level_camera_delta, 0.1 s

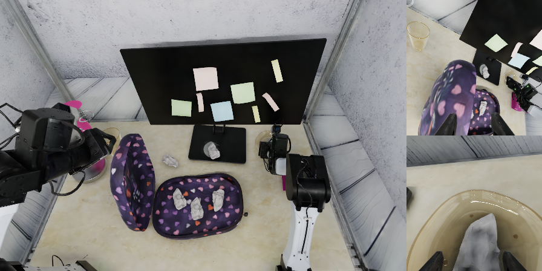R 283 862 672, 8 55 83, 99 3 -11, 60. L -258 456 369, 21 61 77, 85 -50 17, 35. Camera 888, -2 76 65, 100 3 0

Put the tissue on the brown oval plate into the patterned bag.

R500504499498500500493 L453527496502507480494
